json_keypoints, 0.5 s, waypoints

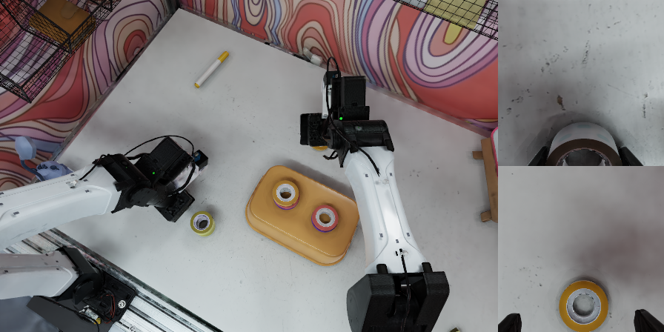R 537 15 74, 46 28 -84, 52 -86 -1, 81. L 244 235 14, 20 -6 -98, -27 -96 0, 46. Camera 142 -12 742, 32 18 -93, 47 -88 -1
{"right": {"points": [481.8, -19.4, 174.8, 511.1, 58.0, 74.3, 563.4, -28.4, 73.7]}, "left": {"points": [219.6, 241.3, 131.5, 234.8, 202.8, 14.1, 252.5, 266.5, 14.1]}}

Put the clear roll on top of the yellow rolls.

{"right": {"points": [483.9, -18.1, 161.2, 512.3, 57.6, 58.8, 564.2, -30.4, 59.2]}, "left": {"points": [208.4, 221.0, 209.5, 221.3, 190.8, 90.8, 232.8, 245.3, 91.3]}}
